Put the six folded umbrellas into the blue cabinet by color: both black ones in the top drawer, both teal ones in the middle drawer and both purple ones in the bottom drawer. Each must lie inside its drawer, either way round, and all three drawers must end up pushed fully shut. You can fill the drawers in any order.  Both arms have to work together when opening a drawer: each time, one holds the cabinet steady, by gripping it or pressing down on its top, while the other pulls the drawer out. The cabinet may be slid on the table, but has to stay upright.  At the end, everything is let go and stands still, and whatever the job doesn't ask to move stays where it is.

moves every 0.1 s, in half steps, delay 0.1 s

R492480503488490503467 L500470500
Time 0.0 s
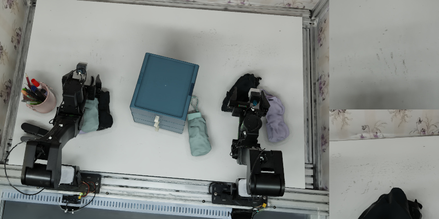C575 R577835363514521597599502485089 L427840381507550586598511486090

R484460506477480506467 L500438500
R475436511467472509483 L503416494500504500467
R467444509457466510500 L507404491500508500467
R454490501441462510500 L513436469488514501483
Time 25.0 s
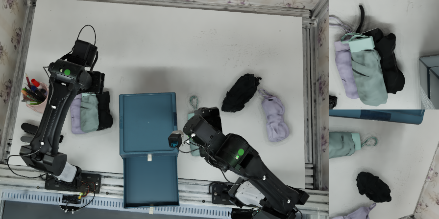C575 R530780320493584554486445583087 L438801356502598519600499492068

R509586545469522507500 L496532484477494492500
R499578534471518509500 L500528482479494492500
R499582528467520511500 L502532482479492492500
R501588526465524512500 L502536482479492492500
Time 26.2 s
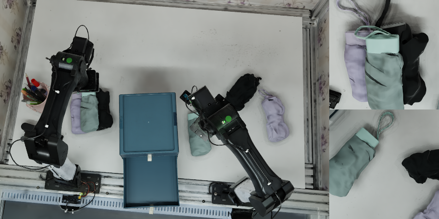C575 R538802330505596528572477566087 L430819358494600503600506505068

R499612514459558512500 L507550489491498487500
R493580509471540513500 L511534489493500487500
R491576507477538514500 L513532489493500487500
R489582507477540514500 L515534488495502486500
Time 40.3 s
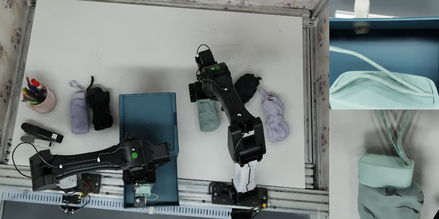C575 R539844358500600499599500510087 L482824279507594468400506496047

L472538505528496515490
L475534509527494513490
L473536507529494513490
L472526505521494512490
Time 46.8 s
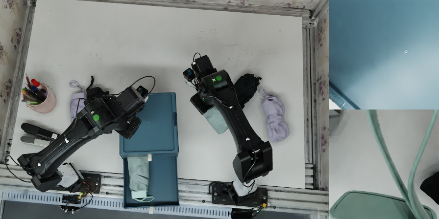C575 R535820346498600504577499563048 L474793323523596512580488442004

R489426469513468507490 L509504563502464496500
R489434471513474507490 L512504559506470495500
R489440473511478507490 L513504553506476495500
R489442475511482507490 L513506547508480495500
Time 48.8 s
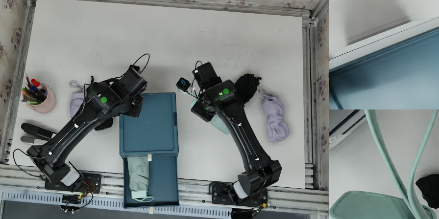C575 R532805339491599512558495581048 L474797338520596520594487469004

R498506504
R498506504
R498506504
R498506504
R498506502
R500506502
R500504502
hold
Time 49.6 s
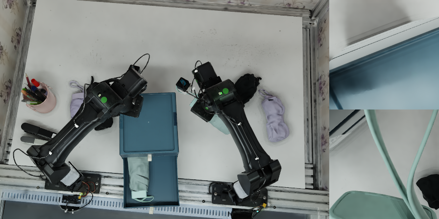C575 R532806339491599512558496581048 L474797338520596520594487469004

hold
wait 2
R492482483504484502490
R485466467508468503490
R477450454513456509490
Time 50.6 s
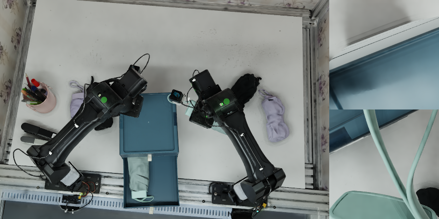C575 R527799332483597515535491593048 L474797338520596520594487469004

R476438442522446516490
R474440440522444516490
R474440438520444516490
R469444435518444516490
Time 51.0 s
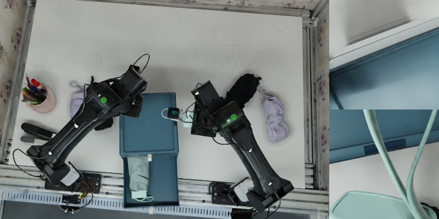C575 R524791323472594518511485598048 L474797338520596520594487469004

R469448431516442514490
R468460425514442515490
R470468421514442515490
R473474414512442515490
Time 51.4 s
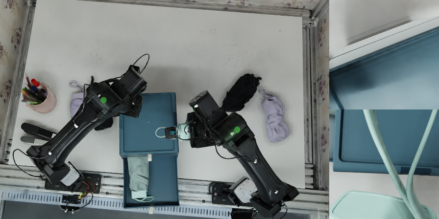C575 R518785314463592514484479596048 L474797338520596520594487469004

R475482410507442513490
R476488408505444514490
R476492408503444512490
R476490408501444512490
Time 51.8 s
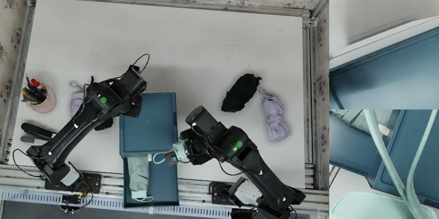C575 R514783301455589505459474587048 L474797338520596520594487469004

R477488410501444514490
R479490410499444512490
R479492410499444512490 L500498500
R479498410497444510490
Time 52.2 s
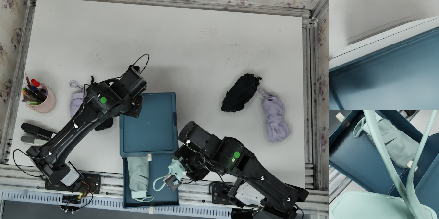C575 R509783285453587490434472569048 L474797338520596520594487469004

R479504412497444510490
R478516420497446506490
R474522426497446506490
R470536441498446502490
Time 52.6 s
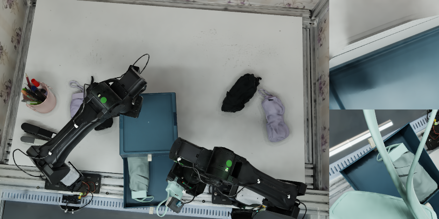C575 R507785273457587477418473551048 L474797338519596520594487469004

R465550453498446498490
R464560467497446492490
R465562475499446490490
R463564488497448486490
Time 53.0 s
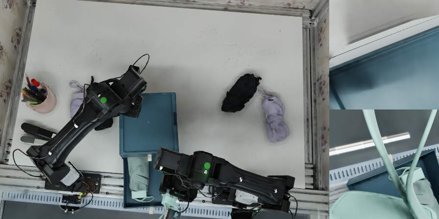C575 R503793267470589466406480529048 L474797338519596520594487469004

R461566494494448483490
R474572505492460483490
R491572507493470487490
R507572507491478489490
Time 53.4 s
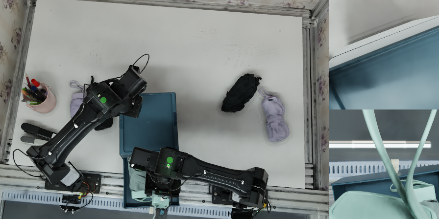C575 R496807268489591460401491507048 L474797338520596520594487469004

R511556505491486491490
R505564512491488489490
R503570512491490487490
R505560526499492490490
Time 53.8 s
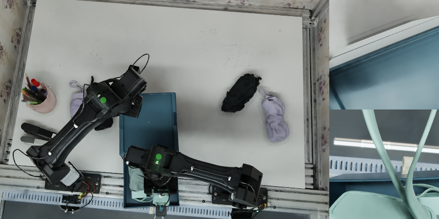C575 R496818270499590457400499499048 L474797338520596520594487469004

R504544538507494493490
R505526550514496499490 L500520500
R510524555518498498490 L500538500
R512532541528498497490 L500546500
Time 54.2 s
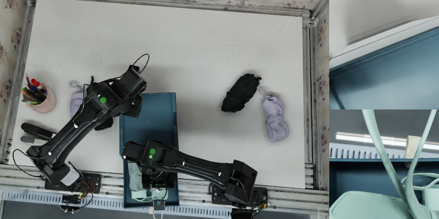C575 R495824275500592460400499498048 L474798338519596520594487469004

R513542527536498496490 L502540502
R512530517532498497490 L505522506
R509520513534502501490 L505518506504500496500
R507512511532504503490 L504518504
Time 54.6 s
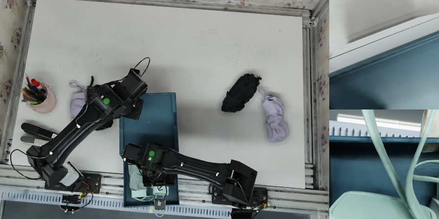C575 R496830278503596472400502495048 L474804338518597519594488470004

R509514511532504503490 L502520502
R509508511524504502490 L500520502
R509506511524506502490 L500524502
R509506511524506502490 L500528502
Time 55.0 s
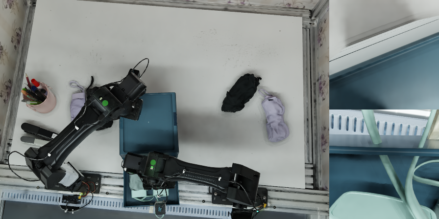C575 R496833278502599483400502495048 L474804338520596521594487469004

R511508511526504501490 L500534500
R509510511526504501490 L500538502
R509506511522504502490 L500540502
R509500509516504502490 L500538500494500505500
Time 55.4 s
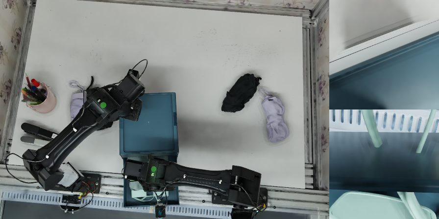C575 R496836279502600493400502495048 L474804338522595523594485469004

R511494509510504501490 L500538500495500507500
R511492507508504501490 L500540500493500507500
R511492507506504501490 L500540500493500507500
R513492505506504501490 L500540500493500507500
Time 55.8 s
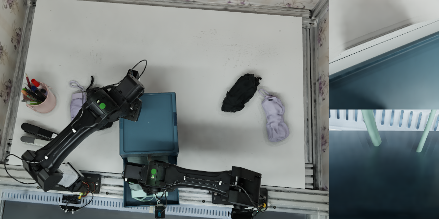C575 R495837279501600496400501496048 L474804338523594523594485469004

R511492505 L500538500493500507500
R509494505 L500540500493500509500
R504498504 L500540500491500509500
R504502504 L500540500491500509500
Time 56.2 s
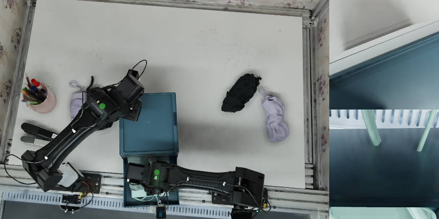C575 R496835279500600498400500497048 L474804338523594523594485469004

R504502504 L500540500491500509500
R504502502 L500540500491500509500
R504500500 L500540500491500509500
L500538500493500509500
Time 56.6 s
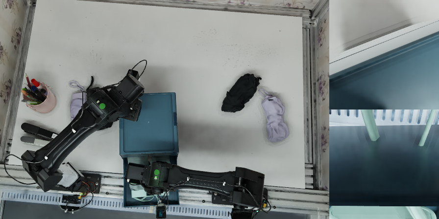C575 R496836280500600499400500498048 L474804338523594523594485469004

L500540500491500509500
L500540500491500509500
L500540500491500509500
L500540500491500509500
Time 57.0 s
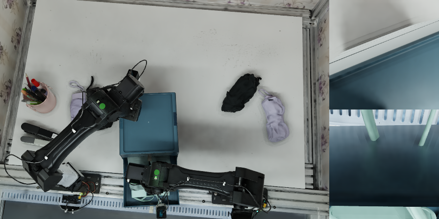C575 R497836280501600499400501498048 L474804338523594523594485469004

L500540500491500509500
L500540500491500509500
R500500500498500500516 L500540500491500509500
R500500500498500500516 L500538500491500509500
R500500500498500500514 L500540500491500509500
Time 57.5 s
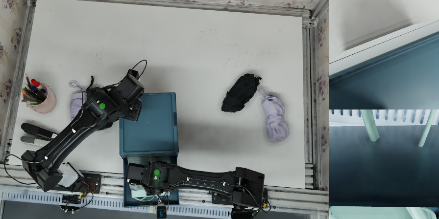C575 R497835280501600499400501498055 L474804338523594523594485469004

L500540500491500509500
L500538500491500509500
L500538500491500509500
R498502496 L500540500491500509500
R498502496 L500540500491500509500
R497470494 L500538500493500509500
R497438492 L500540500491500509500
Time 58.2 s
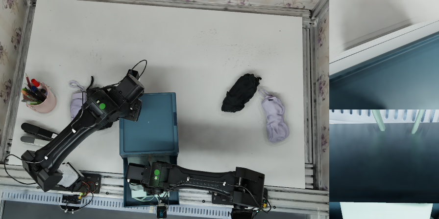C575 R497835280501600500400501498062 L474804338523594523594485469004

R495410490 L500540500491500509500
R501402490 L500540500491500509500
R502436462508500495500 L500540500491500509500
R499472434519500490500 L500538500491500509500
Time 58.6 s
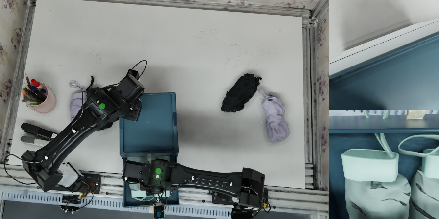C575 R494821280496600500400496497062 L474804338523594523594485469004

R493500416527502489500 L500540500491500509500
R482508421533508493500 L500540500491500509500
R473510434538512496500 L500540500493500509500
R469512437540514500500 L500540500491500509500
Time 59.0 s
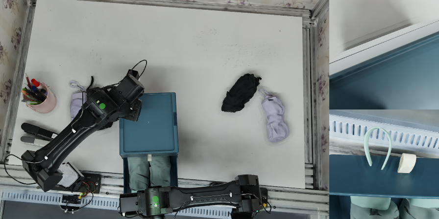C575 R493819264499599510400500491062 L474804338523594523594485469004

R475536452534514501494 L500538500491500509500
R483562468526514501494 L500540500491500509500
R486576479522514502500 L500540500491500509500
R482578516522510502500 L500540500491500509500
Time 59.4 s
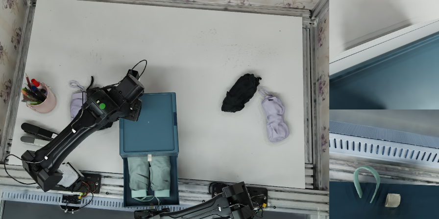C575 R491823254500597524400502493057 L474804338523594523594485469004

R477574547527508505500 L500538500491500509500
R479554548523504506500 L500538500491500509500
R476532565525502508500 L500540500491500509500
R474516579527500507500 L500540500491500509500
